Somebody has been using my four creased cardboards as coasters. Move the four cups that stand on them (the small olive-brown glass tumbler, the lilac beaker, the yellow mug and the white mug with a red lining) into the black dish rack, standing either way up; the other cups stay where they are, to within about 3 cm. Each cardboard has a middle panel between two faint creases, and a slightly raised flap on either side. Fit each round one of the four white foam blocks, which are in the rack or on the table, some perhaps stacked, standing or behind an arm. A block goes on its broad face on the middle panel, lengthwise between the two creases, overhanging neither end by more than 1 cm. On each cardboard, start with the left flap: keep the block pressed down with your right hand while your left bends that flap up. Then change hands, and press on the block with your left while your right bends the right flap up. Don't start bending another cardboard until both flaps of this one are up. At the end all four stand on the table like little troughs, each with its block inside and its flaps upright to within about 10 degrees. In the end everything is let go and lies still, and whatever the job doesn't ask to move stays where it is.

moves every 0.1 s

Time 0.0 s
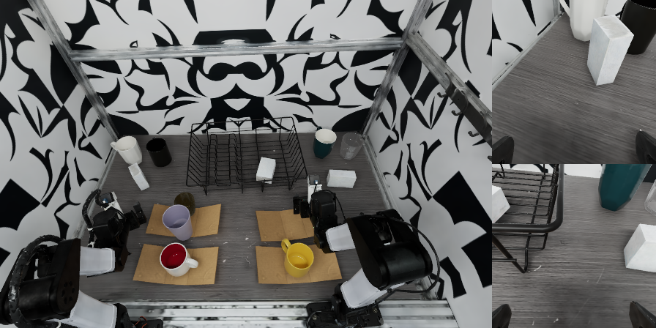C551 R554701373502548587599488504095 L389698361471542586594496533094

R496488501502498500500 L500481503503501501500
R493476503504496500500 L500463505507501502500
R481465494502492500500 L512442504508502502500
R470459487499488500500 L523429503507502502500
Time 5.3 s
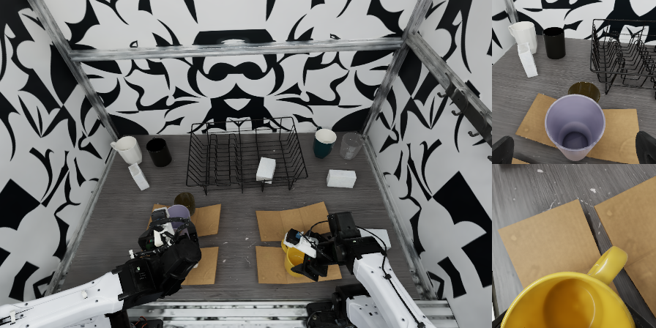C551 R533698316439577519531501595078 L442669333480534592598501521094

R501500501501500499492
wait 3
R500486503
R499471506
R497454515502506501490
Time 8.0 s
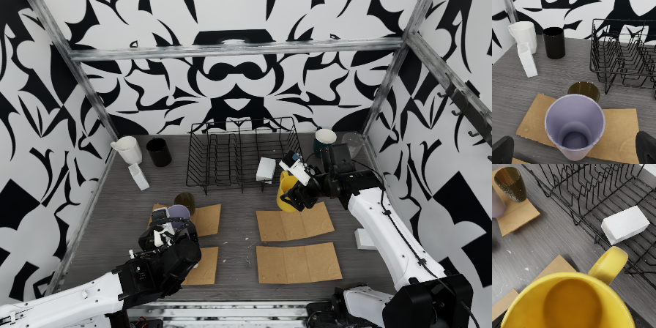C551 R529661357446572543563501578078 L443669333480534592598501521094

R508472587505524499490
R507479589505524499490
R507483589506525499490
R506488590506525499490
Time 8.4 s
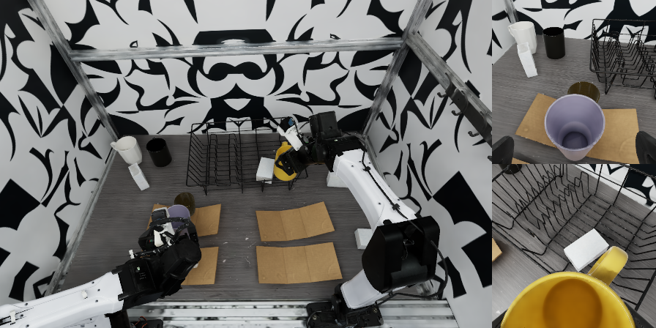C551 R528657383455573552577503564078 L443669333480534592598500521094

R506490590507525499490
R506495590507526499490
R506498588508526499490
R505506585508527499490
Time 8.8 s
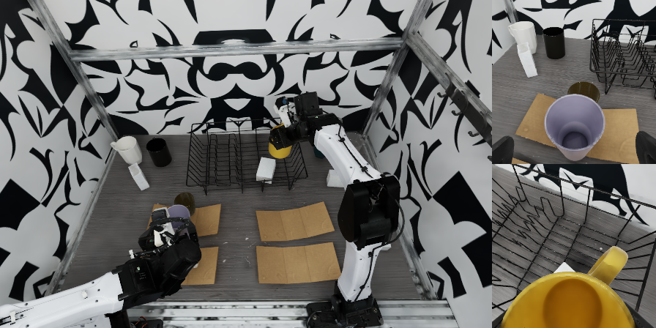C551 R527661409465573559588504547078 L443669333480534592598500521094

R505512583508528499490
R505535569503525497490
R505555556499522495490
R507560536497518494490
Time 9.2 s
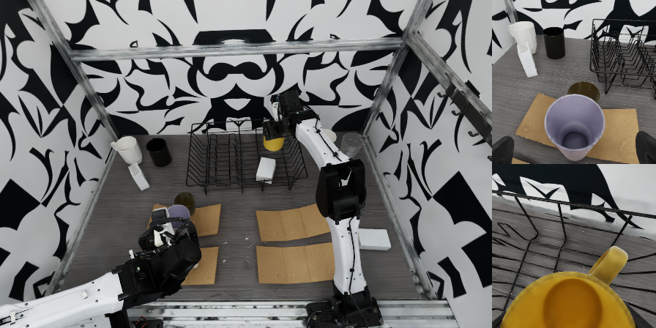C551 R524678429476576560595505530078 L443669333480534592598500521094

R508555523498514493490
R509533514502511494490
R509513514507508495490
R510497514510507495490
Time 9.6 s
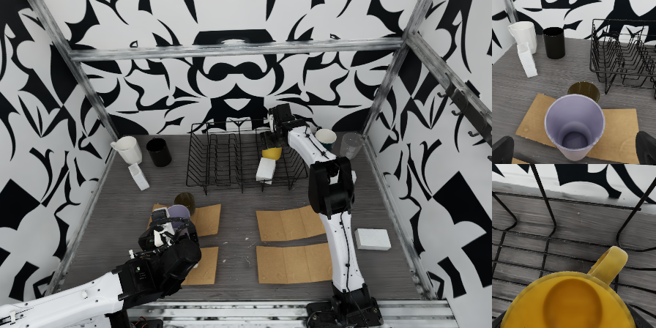C551 R523692431480580556597506525079 L443669333480534592598500521094

R511497511508506495490
R511497507506506494490
R512497506505506494490
R512497505504506494490
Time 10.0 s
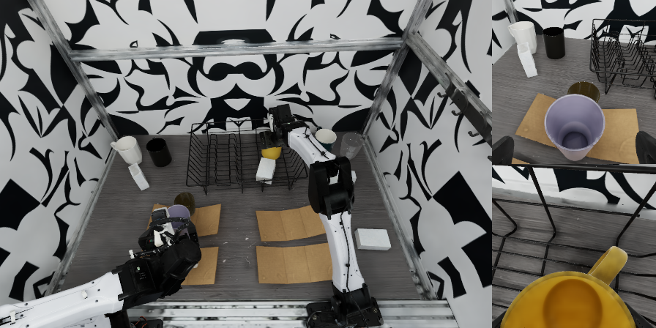C551 R523692432480579558597506525078 L443669333480534592598500521094

R512497505504506494490
R512498504504505494490
R511497503503505495490
R511497502502504496490
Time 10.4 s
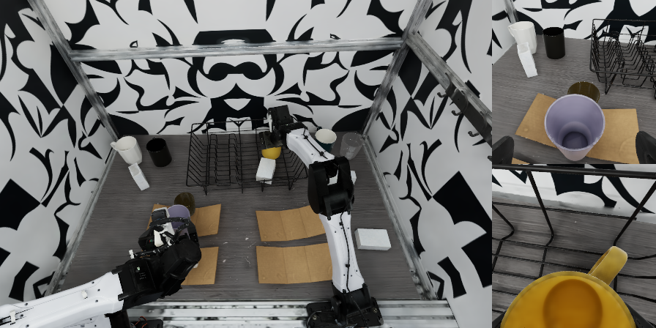C551 R523692432483578561597503523078 L443669333480534592598500521094

R510498502501503496490
R509497502501503497490
R509498502501502498490
R508498501501502498490
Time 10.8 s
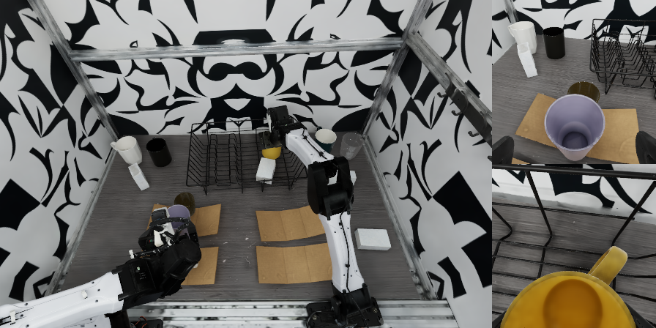C551 R523692432485577561597502522078 L443669333480534592598500521094

R507498501
R506498501
R505498501
R503498501
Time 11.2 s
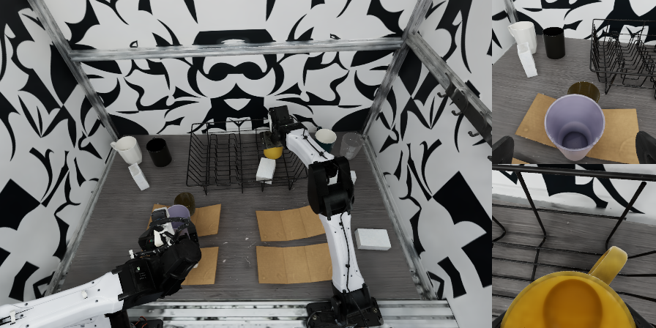C551 R525692433488577562598499520078 L443669333480534592598500521094

hold
R497498499
R493498498
R490498498499497502490
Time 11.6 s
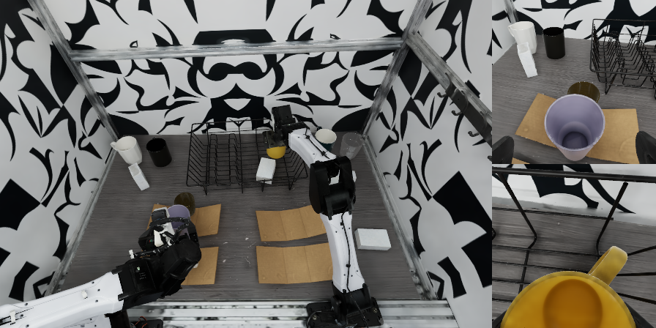C551 R528692433490577563598498518078 L443669333480534592598500521094

R489498498499497502490
R491498498499497502490
R496498499499498502517
R502498500500498501517
R502499500499498501513
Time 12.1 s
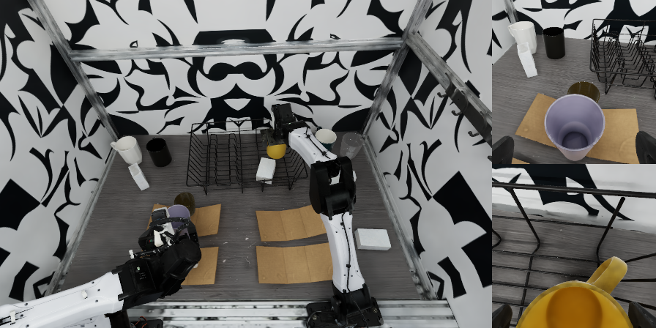C551 R527690434489575565598499519094 L443669333480534592598500521094

R501508496497499501500
R502498490496499501500
R503485486497500501500
R504480481496502501500
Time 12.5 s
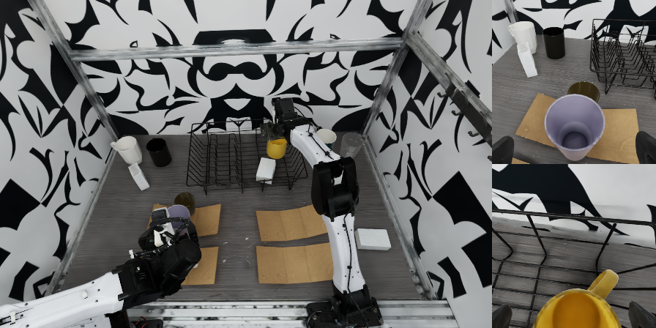C551 R526679435486570570598499520094 L443669333480534592598500521094

R505485478494504500500
R501506470490510500500
R496526463485516500500
R486548448482524500488
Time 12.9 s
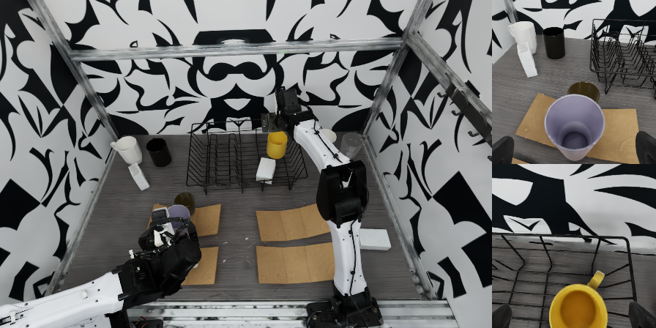C551 R526666431490566575599501512092 L443669333480534592598500521094

R476559435482529500488
R475568433483531500493
R481568439486532499500
R498561457489528498500
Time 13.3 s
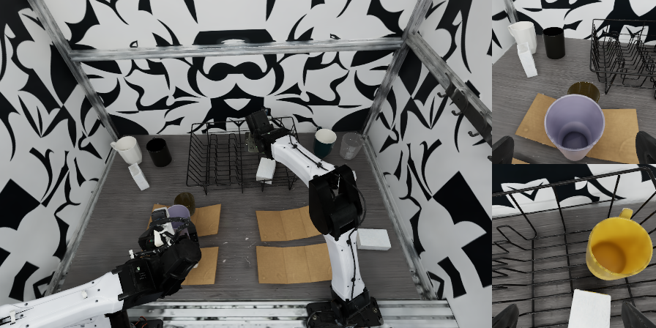C551 R512677413502572569600505492083 L443669333480534592598500521094

R509554469490523496500
R517542480491517495500
R518535485491512495500
R516536486490508494500
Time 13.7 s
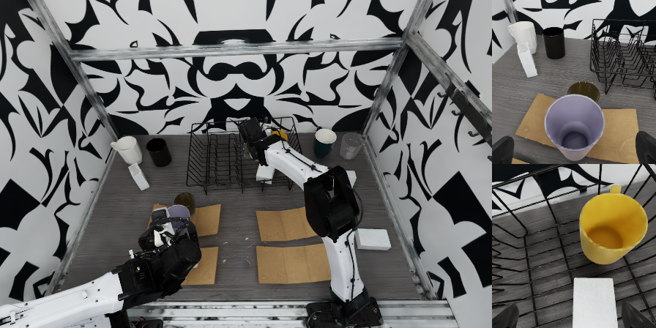C551 R512680410509572569597508479083 L443669333480534592598500521094

R515537485490505493500
R514537485489504493500
R513537485489504493500
R511531487490503494500
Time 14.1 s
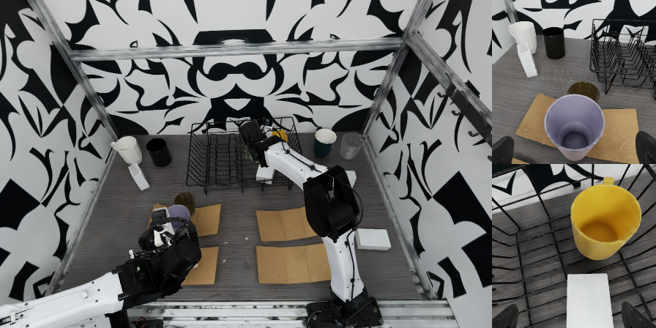C551 R514682409512573567597505476083 L443669333480534592598500521094

R508527490492502494500
R506524493493501495500
R503519495495500497500
R501510498497500499500
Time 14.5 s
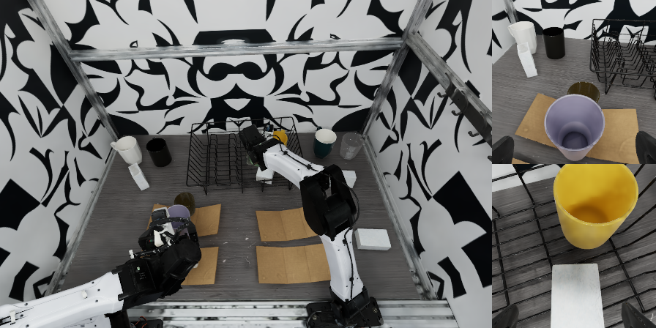C551 R516689406517577561597499474083 L443669333480534592598500521094

hold
R498497502
R498496502
R498496502
R498496502
R498496502
R498496502
R498496502
R498496502
R498497502
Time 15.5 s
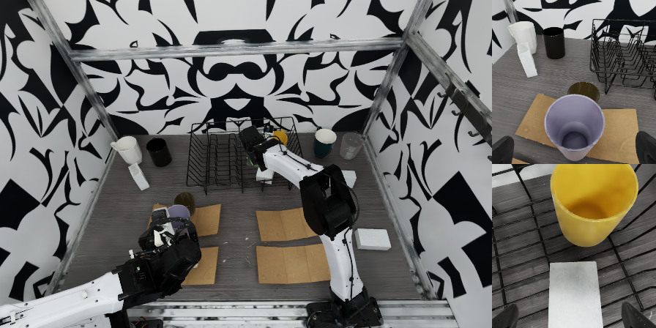C551 R516689406517577561597499474083 L443669333480534592598500521094

R499498501
hold
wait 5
R503511505
R507524509
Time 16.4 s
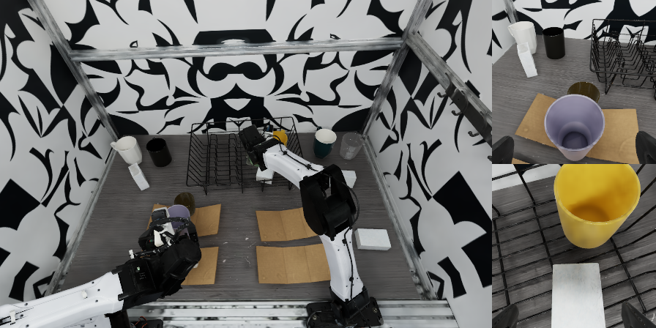C551 R515689407516577562597501474083 L443669333480534592598500521094

R508537511
R510551510
R508551508498499498500
R504543506
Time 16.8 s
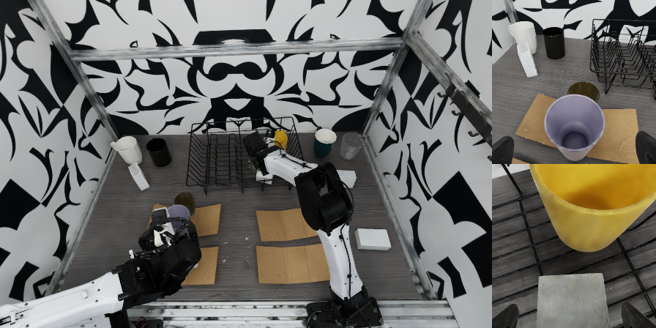C551 R518701410516577562596501473083 L443669333480534592598500521094

R502525504
R502513504
R503509501500499499495
R504510499499499498495
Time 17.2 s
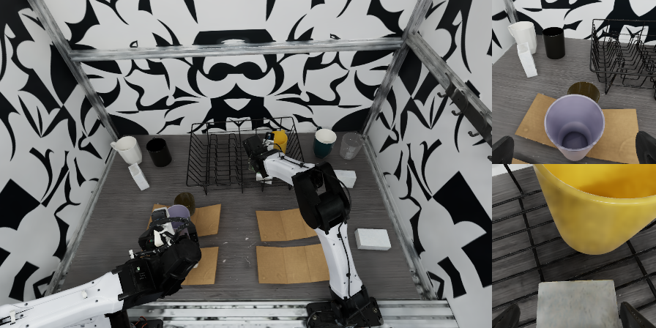C551 R517703411515576563597503474080 L443669333480534592598500521094

R505511498498499498491
R505512497497499497491
R505510497497500498491
R503508497498500498491
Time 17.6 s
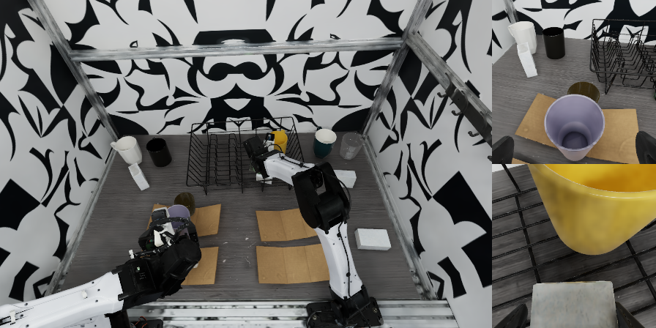C551 R518704411516576563597501475067 L443669333480534592598500521094

R502506497498500499491
R501503498499500499491
R501501499500500499491
R501501499500500500491
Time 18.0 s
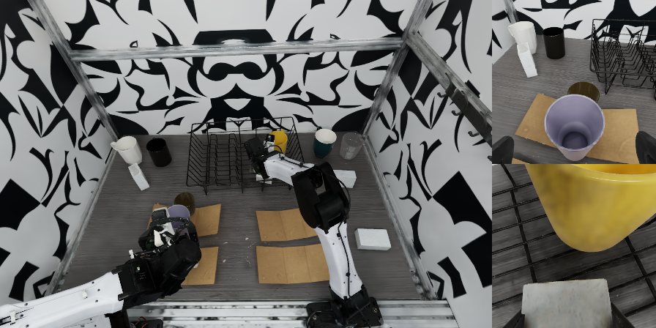C551 R518705411516577562597500475058 L443669333480534592598500521094

R501500499500500500491
R500500500500500500491
R500499500500500500495
R500499500500500500495
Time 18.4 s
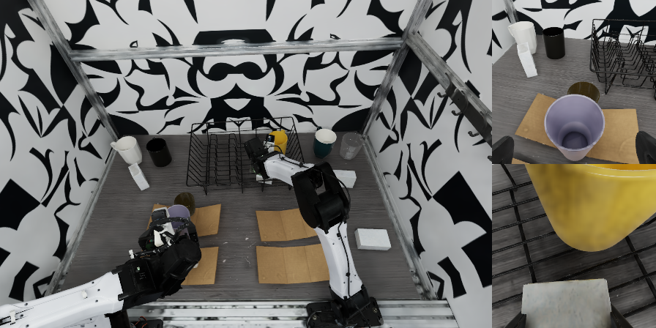C551 R518706411516577562597500475056 L443669333480534592598500521094

R500499500500500500495
R500499500500500500506
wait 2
R500478502502500500500
R500456505505500501500
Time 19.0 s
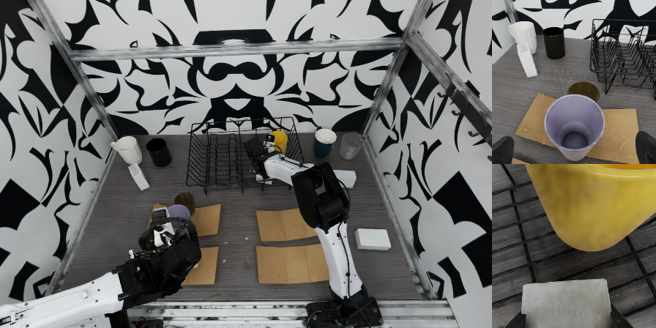C551 R518705411516577562597500475057 L443669333480534592598500521094

R503432500507498502500
R504409495509497503500
R508398483510494503500
R511402471508492503500
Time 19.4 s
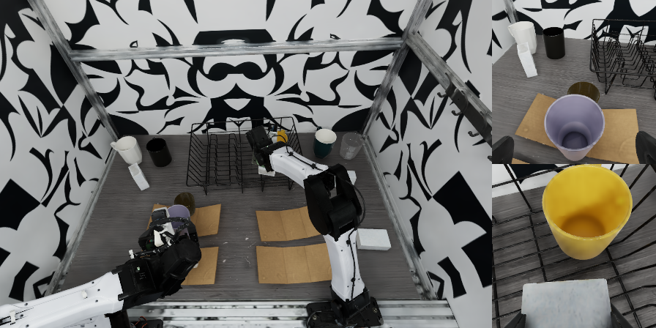C551 R520685408513573567598502478057 L443669333480534592598500521094

R517429452505489501500
R521457436500487499500
R522485426497486498500
R519494426499484499500
